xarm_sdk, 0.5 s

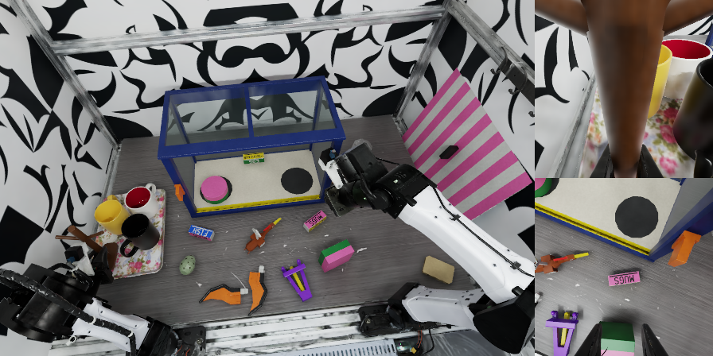R 266 -158 233, 45 21 -87, 42 -91 0, 34. L 257 506 68, 97 1 -26, 0 -100 -2, 18. Camera -93 30 889, 56 -4 -83, -10 -99 -3
right.set_servo_cartesian([266.4, -158.2, 232.6, -179.7, -30.0, 24.5])
right.set_gripper_position(300)
left.set_servo_cartesian([256.9, 506.3, 68.1, -175.6, -75.0, -4.1])
left.set_gripper_position(159)

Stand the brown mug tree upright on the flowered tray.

right.set_servo_cartesian([266.1, -157.9, 232.5, -179.6, -30.0, 24.5])
left.set_servo_cartesian([256.8, 505.5, 63.5, -178.0, -74.9, -1.9])
left.set_gripper_position(0)
